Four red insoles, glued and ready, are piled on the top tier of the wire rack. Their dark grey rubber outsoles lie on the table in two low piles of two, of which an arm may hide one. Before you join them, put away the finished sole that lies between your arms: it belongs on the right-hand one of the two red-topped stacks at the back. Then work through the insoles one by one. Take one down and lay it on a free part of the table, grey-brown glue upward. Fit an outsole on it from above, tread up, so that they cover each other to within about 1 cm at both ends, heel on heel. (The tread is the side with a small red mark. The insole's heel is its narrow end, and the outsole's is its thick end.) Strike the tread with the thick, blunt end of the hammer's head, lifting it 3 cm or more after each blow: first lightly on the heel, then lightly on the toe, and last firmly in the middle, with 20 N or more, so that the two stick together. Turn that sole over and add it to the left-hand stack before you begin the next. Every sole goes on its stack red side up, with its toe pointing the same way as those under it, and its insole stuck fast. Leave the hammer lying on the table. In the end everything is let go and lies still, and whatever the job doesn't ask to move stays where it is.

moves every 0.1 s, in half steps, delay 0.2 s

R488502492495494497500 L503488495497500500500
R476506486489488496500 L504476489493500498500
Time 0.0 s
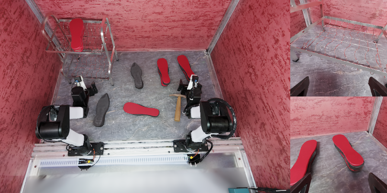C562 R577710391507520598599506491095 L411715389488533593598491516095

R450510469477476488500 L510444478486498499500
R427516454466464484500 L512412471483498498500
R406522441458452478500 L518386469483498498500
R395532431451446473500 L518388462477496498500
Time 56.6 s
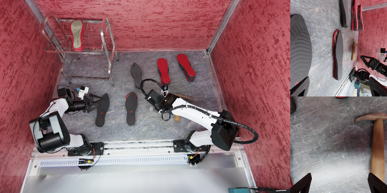C562 R536713347508589544598500483094 L440712353583542535545411502095

R594480510507494496500
R563484507505492496500
R544488505503492497500
R518490503504490499500
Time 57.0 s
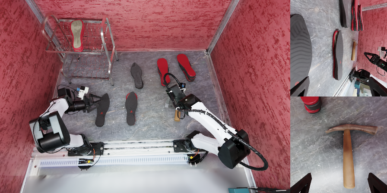C562 R556710350512588546597500476094 L440712353583542535545411502095

R506492501506490501500
R498490501506492501500
R497488505507494502500
R497488505505496503500
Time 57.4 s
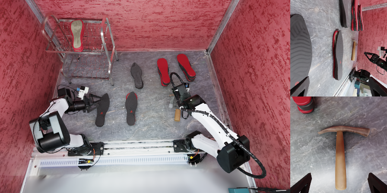C562 R561710350512588546598498479094 L440712353583542535545411502095

R497488505505498503500
R498488507505498503500
R498490507505500503500
R498492507
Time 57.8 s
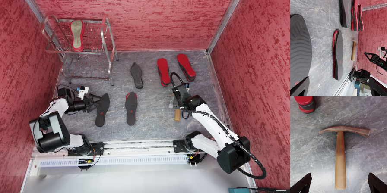C562 R561710349511588546598498480094 L440712353583542535545411502095

R497494505
R497496503
R498496501
hold
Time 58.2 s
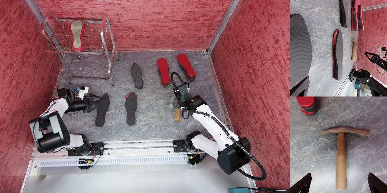C562 R560709350510587548598499480094 L440712353583542535545411502095

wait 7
R503508519503500500470
R504520536504500502470
R511548566504498502484
R516576588
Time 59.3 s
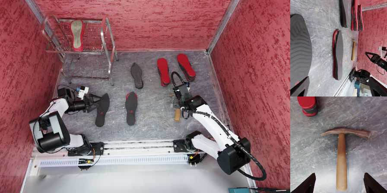C562 R560708351510587549598500480073 L440712353583542535545411502095

R518594587499494498500
R514590582502492499500
R504574561506490501500
R502564546508492501500
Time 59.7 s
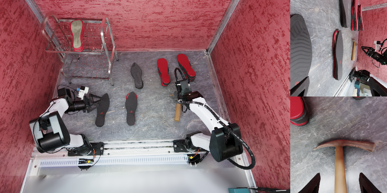C562 R564719363512588547597499476065 L440712353583542535545411502095

R498560523506492501500
R499562508503494500500
R502558499499496498500
R504554492
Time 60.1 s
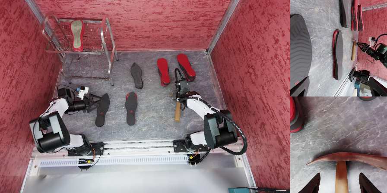C562 R565728369511586549598500478065 L440712353583542535545411502095

R504540492
R504528492
R504520492
R504520489493498498500
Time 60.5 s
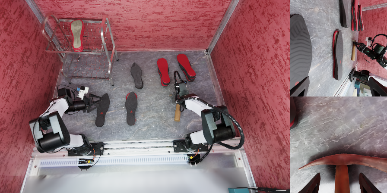C562 R565734370510586550598501479065 L440712353583542535545411502095

R504522486493498498500
R504522486493498498500
R504520486493498498500
R504514489
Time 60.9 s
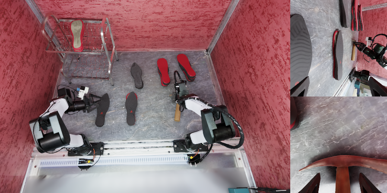C562 R565734370510586550598501479065 L440712353583542535545411502095

R502508496
hold
hold
hold
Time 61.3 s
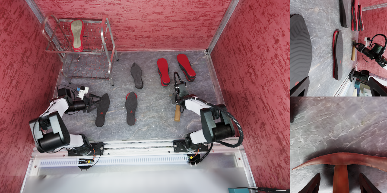C562 R565736369510587548598500479065 L440712353583542535545411502095

hold
hold
R500500500500500500460
R500500500500500500460
R500500500500500500460
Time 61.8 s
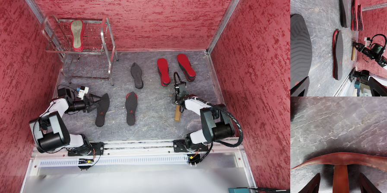C562 R565736369510587548598500480056 L440712353583542535545411502095

R500500500500500500480
R497498500500498500484
R497500500501498502484
R497500500501498502484
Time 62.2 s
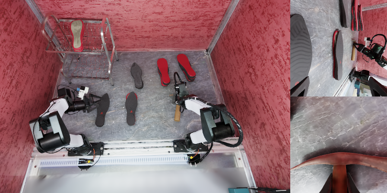C562 R565736369511587548598499479023 L440712353583542535545411502095

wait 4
R502480496499502498490
R505464491496504498490
R496420483505512496490
R486376480516522494490
R449342488541524497490
R422326500561524498490
R407342495572526508490
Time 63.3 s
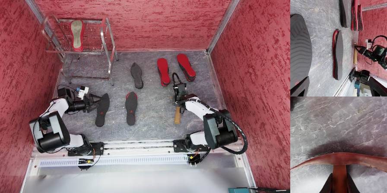C562 R563730362512589544598497478023 L440712353583542535545411502095

R406358487574530517490
R409368485574532529490
R405364486577532540490
R399354488580532555490
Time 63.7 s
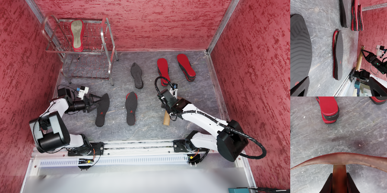C562 R543715356508577564598506481023 L440712353583542535545411502095

R393348488579530567490
R388346487575530581490
R379344484571526592490
R372344474563524606490
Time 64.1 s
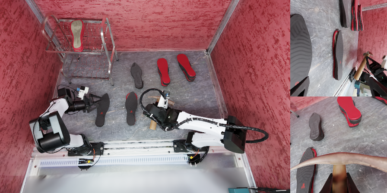C562 R523705348495560580595529485023 L440712353583542535545411502095

R367342465555522618490
R369358459543520623490
R373372455533518624490
R394396461522518614490
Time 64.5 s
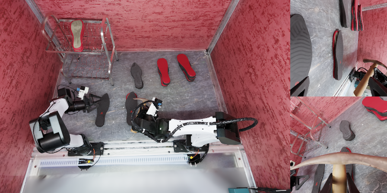C562 R501696339475537589577563495023 L440712353583542535545411502095

R409410466514518603490
R433416476509518589490
R446420482506518579490
R465424490504518564490
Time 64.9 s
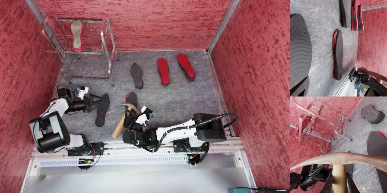C562 R482694331462520590550587502023 L440712353583542535545411502095

R478430492504518551490
R490432498503516541490
R498434501502516537490
R503434503501516533490
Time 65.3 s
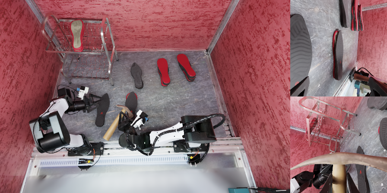C562 R475694328460513591535594502023 L440712353583542535545411502095

R503436503502516530490
R503438503503514529490
R504442502503514526490
R504452502502512522490
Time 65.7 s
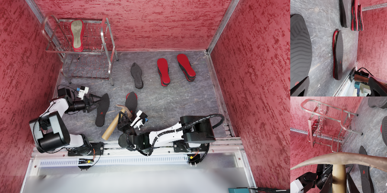C562 R474692328461511591531595501023 L440712353583542535545411502095

R506464501502508514490
R504478502501504510490
R504490502
R503494500
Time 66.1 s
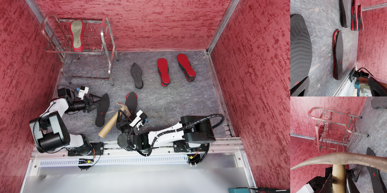C562 R474686328465507593522597501023 L440712353583542535545411502095

hold
hold
hold
hold
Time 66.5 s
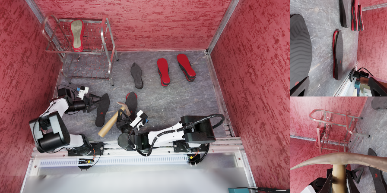C562 R475685328466506594520598501023 L440712353583542535545411502095

R500504500
R500506500
R500508500
R504530499
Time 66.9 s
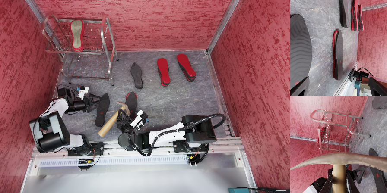C562 R475684328466506594519598501023 L440712353583542535545411502095

R510552499
R508578501
R500592500
R494604499
R494604499
